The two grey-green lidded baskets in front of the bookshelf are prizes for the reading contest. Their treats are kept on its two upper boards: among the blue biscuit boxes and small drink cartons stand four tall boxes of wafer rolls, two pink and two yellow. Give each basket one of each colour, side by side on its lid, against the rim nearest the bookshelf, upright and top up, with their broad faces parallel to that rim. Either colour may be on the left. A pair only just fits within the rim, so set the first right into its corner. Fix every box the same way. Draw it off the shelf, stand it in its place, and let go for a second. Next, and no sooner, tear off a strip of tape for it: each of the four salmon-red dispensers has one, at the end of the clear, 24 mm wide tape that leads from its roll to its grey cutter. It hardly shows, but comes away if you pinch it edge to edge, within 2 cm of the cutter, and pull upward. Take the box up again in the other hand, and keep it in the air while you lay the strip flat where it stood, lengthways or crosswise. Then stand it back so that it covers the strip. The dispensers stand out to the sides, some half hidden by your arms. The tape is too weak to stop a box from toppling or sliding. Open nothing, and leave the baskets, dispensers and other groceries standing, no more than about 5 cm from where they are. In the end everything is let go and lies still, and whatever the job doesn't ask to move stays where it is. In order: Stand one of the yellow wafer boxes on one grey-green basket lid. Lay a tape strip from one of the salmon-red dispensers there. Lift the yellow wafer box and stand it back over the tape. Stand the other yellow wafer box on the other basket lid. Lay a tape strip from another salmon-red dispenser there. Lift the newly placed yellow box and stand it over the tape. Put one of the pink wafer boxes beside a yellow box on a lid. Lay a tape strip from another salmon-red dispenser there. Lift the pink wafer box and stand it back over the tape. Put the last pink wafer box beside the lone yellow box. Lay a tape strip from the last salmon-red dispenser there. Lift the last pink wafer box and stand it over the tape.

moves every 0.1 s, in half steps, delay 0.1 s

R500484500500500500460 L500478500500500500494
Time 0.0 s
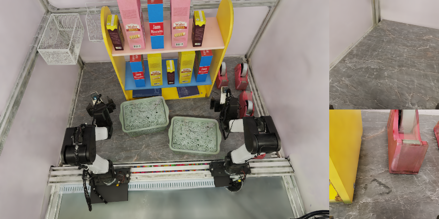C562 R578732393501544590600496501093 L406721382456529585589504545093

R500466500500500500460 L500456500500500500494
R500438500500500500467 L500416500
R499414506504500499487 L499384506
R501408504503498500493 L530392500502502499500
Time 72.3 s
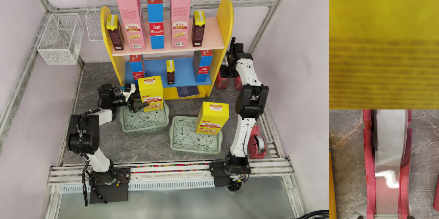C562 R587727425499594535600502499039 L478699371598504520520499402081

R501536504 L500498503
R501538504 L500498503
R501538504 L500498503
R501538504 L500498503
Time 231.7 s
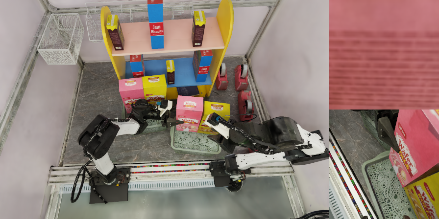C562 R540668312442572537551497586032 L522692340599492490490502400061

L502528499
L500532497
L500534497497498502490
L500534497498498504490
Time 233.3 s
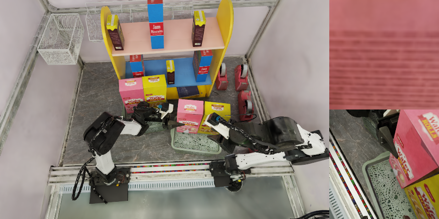C562 R540668312442572537551497586032 L523698341599494491491502400061

L497504520
L497504517
L496504515
L496504515
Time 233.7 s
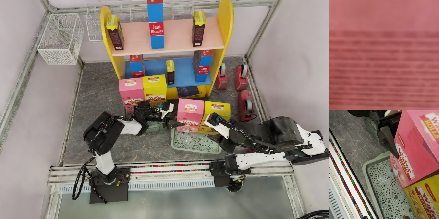C562 R540668312442572537551497586032 L523698341599495491491502400061

L498504514
L498504514
L497504512
L495504511
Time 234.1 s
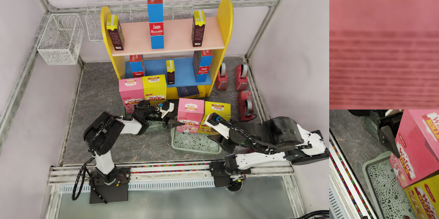C562 R540668312442572537551497586032 L523698342599495491491501400061

L497504507
L498504504
hold
hold
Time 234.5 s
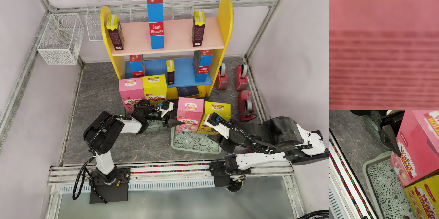C562 R540668312442572537551497586032 L523698342599495491491501400061

hold
L500502500500498500530
L500502500500498500530
L500502500500498500520
L502496496
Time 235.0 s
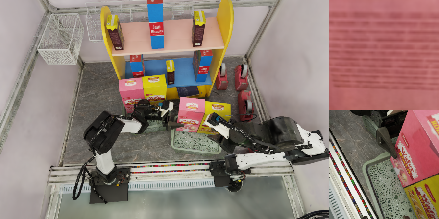C562 R540668312442572537551497586032 L522699343600496492492500400089

L501494494
L501494494
L501494494
L501494494
L486494495
L473492497
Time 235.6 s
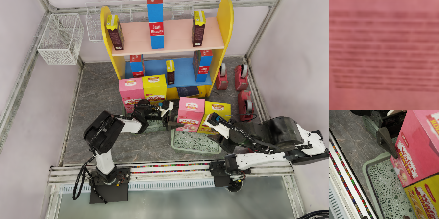C562 R540668312442572537551497586032 L522700343600496492492500400090

L457486499
L445472503503500498500
L442464498505500496500
L447468492
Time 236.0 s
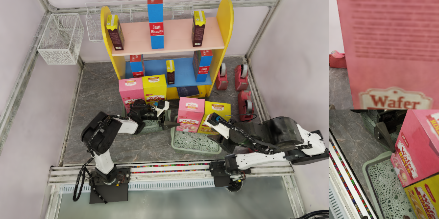C562 R540668312442572537551497586032 L514699345600497497497500400090

L456478487502502499500
L465484486
L471486487499502498500
L475486486
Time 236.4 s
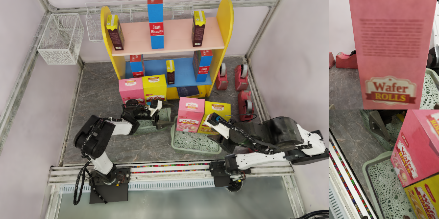C562 R540668312442572537551497586032 L509697345600496498498501400090

L476488488497500500500
L478484486
L479480488500500497500
L480486490
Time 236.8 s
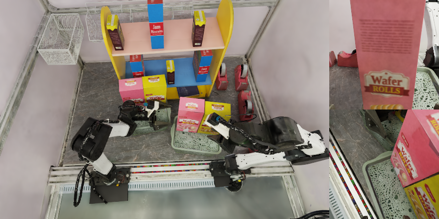C562 R540668312442572537551497586032 L506697344600496499499501400090

L487490492
L491488491
L494486492
L494486492
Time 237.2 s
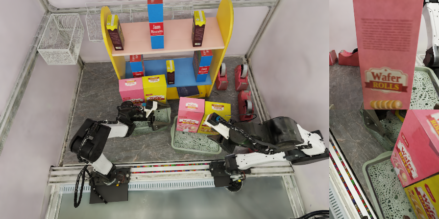C562 R540668312442572537551497586032 L505697344600497500500499400090

L494486492
L494486492
L495488494
L499492496
hold
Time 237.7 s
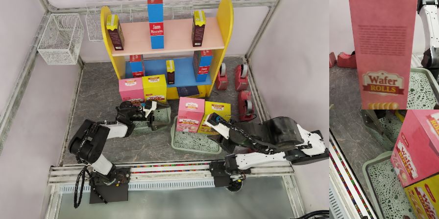C562 R540668312442572537551497586032 L504695343600495499499500400090

hold
hold
hold
hold
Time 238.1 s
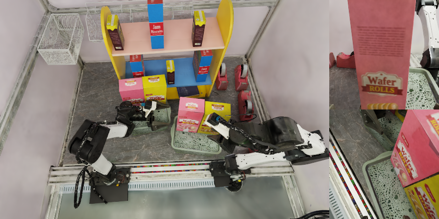C562 R540668312442572537551497586032 L504695343600495498498500400090

hold
hold
hold
hold
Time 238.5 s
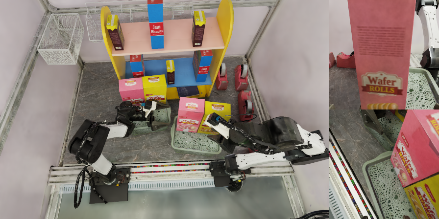C562 R540668312442572537551497586032 L504695343600495498498500400090

hold
hold
hold
hold
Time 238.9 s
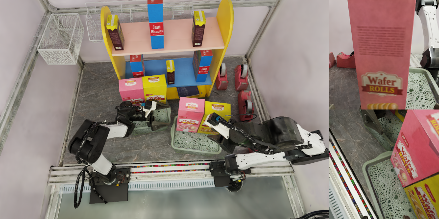C562 R540668312442572537551497586032 L504695343600495498498500400090

done
